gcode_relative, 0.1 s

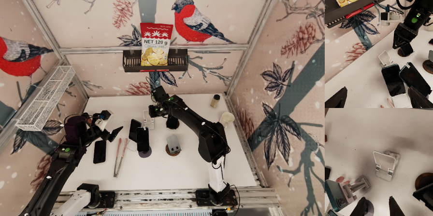R 416 11 194, 39 42 -82, 36 -89 -29, 35. L 295 193 291, 76 -54 -37, -64 -73 -26, 92. Camera -120 -48 902, 63 0 -78, -2 -100 -2

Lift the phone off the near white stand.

T1 G91 G1 X-3.5 Y11.8 Z2.6 A1.7 B-0.5 C3.6 S35.2
T2 G91 G1 X0.0 Y0.0 Z0.0 A0.0 B0.0 C0.0 S92.0
